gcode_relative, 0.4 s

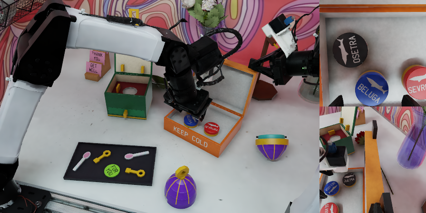R 402 -214 205, 40 81 -42, 90 -45 0, 0. L 326 -69 75, 33 -16 -93, -39 -92 2, 60. Camera -243 -130 566, 74 20 -64, 26 -97 0

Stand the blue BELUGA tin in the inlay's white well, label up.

T2 G91 G1 X0.2 Y0.2 Z-3.1 A0.0 B0.3 C0.4 S61.1
